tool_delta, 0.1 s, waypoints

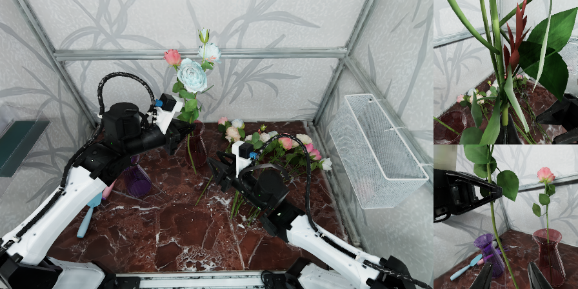R -7 547 394, -72 -11 68, 64 26 72, 39. L -74 470 445, 82 21 54, 55 -3 -83, 1. Camera 882, 0 78 63, 100 0 0

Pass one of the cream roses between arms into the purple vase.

R468549484477480514501 L523465458523500495499
